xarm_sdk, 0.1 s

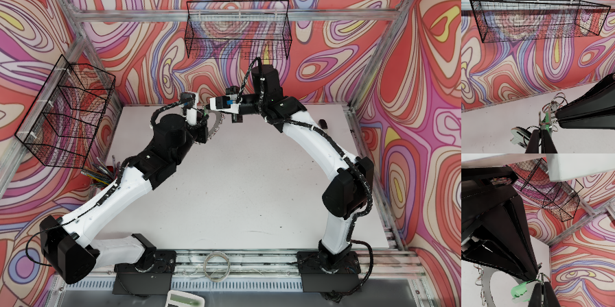R 360 74 382, 15 96 -24, 77 4 64, 1. L 351 105 365, 94 -30 -18, -30 -95 0, 1. Camera -184 -1 937, 56 2 -83, 1 -100 -2
right.set_servo_cartesian([360.5, 73.6, 382.2, 110.9, -46.7, 155.3])
right.set_gripper_position(13)
left.set_servo_cartesian([350.9, 105.2, 365.1, -179.9, -79.5, -17.7])
left.set_gripper_position(14)

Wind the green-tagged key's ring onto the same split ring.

right.set_servo_cartesian([364.3, 69.2, 386.8, 110.0, -46.0, 154.9])
right.set_gripper_position(0)
left.set_servo_cartesian([350.2, 104.7, 363.9, -179.6, -79.3, -18.3])
left.set_gripper_position(0)
